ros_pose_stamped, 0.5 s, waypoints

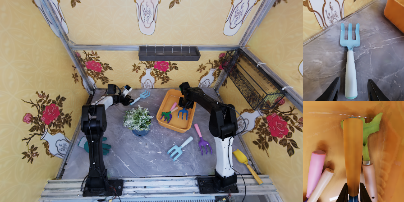R 492 -211 63, 30 -11 -95, -33 -95 1, 17. L 575 204 63, 48 -66 -58, -75 -65 12, 40. Camera -60 56 796, 64 -2 -77, -2 -100 0
right_pose: {position: {x: 0.4923, y: -0.2114, z: 0.0635}, orientation: {x: 0.973, y: -0.163, z: 0.160, w: 0.031}}
right_gripper: {position: 0.0168}
left_pose: {position: {x: 0.5751, y: 0.2045, z: 0.0634}, orientation: {x: 0.819, y: -0.346, z: 0.392, w: 0.237}}
left_gripper: {position: 0.0405}

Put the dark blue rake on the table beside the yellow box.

right_pose: {position: {x: 0.4876, y: -0.2130, z: 0.1108}, orientation: {x: 0.971, y: -0.164, z: 0.170, w: 0.028}}
right_gripper: {position: 0.0040}
left_pose: {position: {x: 0.5751, y: 0.2044, z: 0.0633}, orientation: {x: 0.819, y: -0.346, z: 0.391, w: 0.237}}
left_gripper: {position: 0.0410}
